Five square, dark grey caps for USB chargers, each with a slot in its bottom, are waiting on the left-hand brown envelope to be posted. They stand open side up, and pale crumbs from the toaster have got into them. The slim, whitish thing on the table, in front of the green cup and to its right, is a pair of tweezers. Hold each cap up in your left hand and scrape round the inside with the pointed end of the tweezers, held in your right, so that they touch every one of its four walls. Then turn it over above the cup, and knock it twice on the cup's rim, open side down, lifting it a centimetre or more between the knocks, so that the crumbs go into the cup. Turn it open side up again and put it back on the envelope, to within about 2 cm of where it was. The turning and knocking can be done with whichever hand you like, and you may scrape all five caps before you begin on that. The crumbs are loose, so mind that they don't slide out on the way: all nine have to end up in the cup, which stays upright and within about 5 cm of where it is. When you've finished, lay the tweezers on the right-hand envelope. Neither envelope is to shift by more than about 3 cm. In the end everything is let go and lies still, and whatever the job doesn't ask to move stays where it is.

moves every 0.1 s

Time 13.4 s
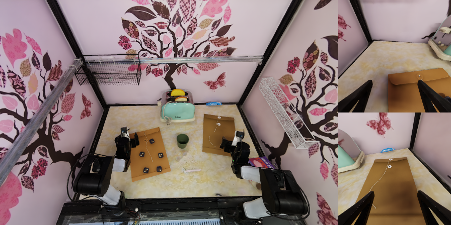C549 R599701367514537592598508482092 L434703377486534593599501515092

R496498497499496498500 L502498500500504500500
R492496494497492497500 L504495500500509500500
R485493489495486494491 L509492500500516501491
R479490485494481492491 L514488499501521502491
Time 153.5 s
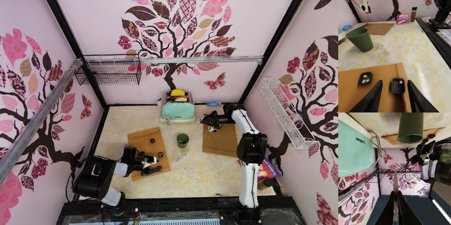C549 R549676382402520504496500400009 L485716329590541513511507401051

L502494506506500499500
L502494505506500499500
L502495505506500499500
L502496504505500499500
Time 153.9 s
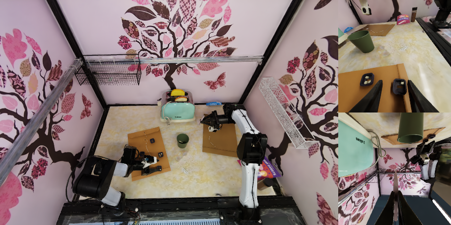C549 R549676382402520504496500400009 L485716330591540514511510401051

L501496503503500499500
L501498502
hold
hold
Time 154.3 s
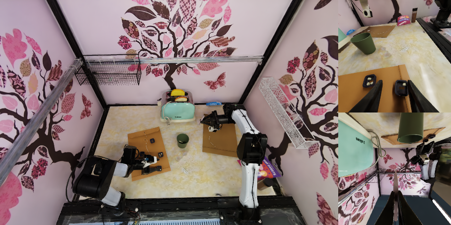C549 R549676382402520504496500400009 L486715331591539516512512401051

hold
hold
hold
L499506497497501501508
L498511495494501501508
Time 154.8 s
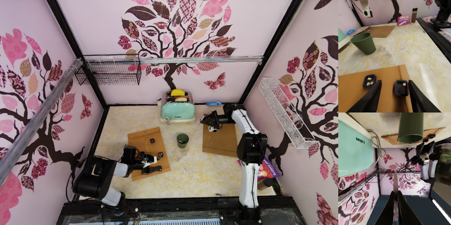C549 R549676382402520504496500400009 L486715331591539515512511401056

L498514494492502501500
L498512495494502501500
L498508497495502501500
L499505499497502500500
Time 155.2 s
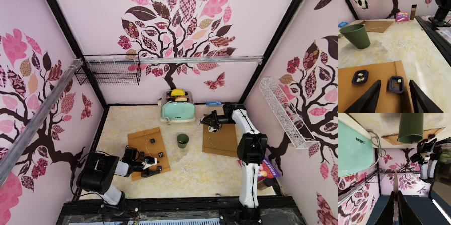C549 R549676382402520504496500400009 L485720329590542511510504401058

L500506499496501500500
L500507497496501500500
L499506497496501500500
L499504499497500499500
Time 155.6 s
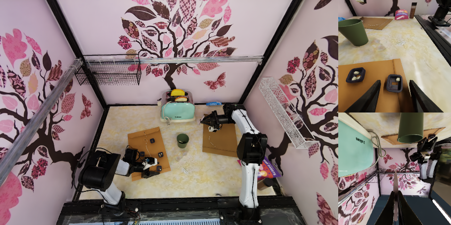C549 R549676382402520504496500400009 L485722328590543509510501401058

L499502500
hold
hold
hold
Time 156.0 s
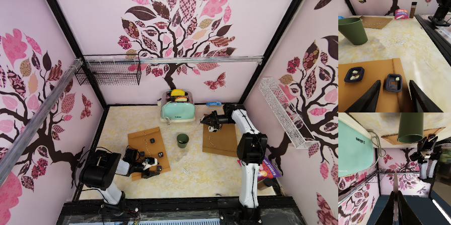C549 R549676382402520504496500400009 L485722327590543509510500401058

L500500500499501499461
L500500500499501499461
L500500501500500500479
L499502499499500501491
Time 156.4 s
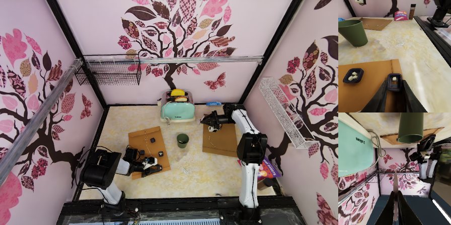C549 R549676382402520504496500400009 L485722328590542508509500400030

L499502499499500501491
L499502499499500501491
L499497501501500500490
L500492503504500500490
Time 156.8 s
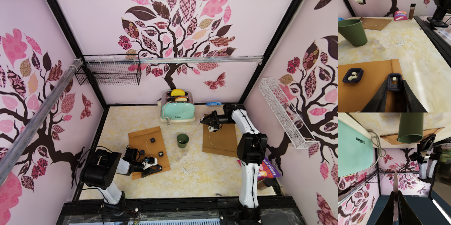C549 R549676382402520504496500400009 L485722328590542508509500400030

L501483507509500499490
L502474510514500498490
L502470511512502498490
L502472508507505499490
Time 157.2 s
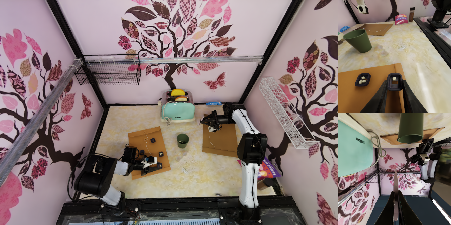C549 R549676382402520504496500400009 L485716330591541511508508401030

L507469510502509500490
L513464512499513500490
L519462514498515500490
L523464512496516499490
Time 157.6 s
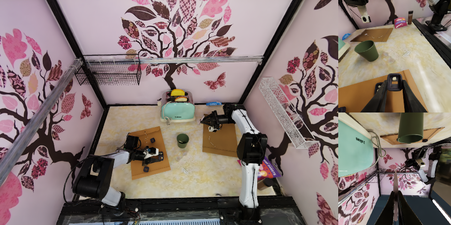C549 R549676382402520504496500400009 L488706338591542506501512401030

L523474506493514500490
L524480507492513500490
L527480511493512500490
L527480514495512499490
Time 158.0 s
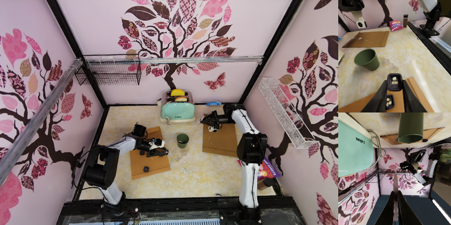C549 R549676382402520504496500400009 L496699345589544491486507401030

R494499497 L528481516495511498490
R488499495500498500492 L529483518495511498490
R486497495501497500492 L528486516495510498490
R477493492504494500492 L530487518496510498490
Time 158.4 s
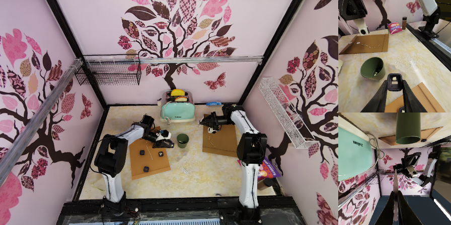C549 R547677381402520502497496400009 L504696355588545482477505403030

R469492489504492500492 L530489518495510499490
R469493488503492500492 L529490517496509498490
R467493485504491500492 L529493516495509498490
R469494485504492500492 L526495512494508499490
